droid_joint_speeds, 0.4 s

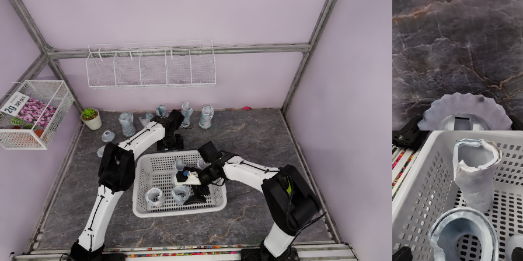R joints 34 97 57 -28 -49 -62, 221 -6 111, -21 77 -61, 96 26 0, 88. L joints -30 143 125 -59 -8 -32, 479 59 35, 26 1 -97, 5 -100 1, 70. Camera -116 -50 876, 64 -1 -77, -3 -100 -1

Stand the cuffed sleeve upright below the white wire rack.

[0.07, 0.10, -0.08, 0.21, 0.02, 0.09, 0.00, 0.00, 0.00, 0.00, 0.00, 0.00, 0.00, 0.68]
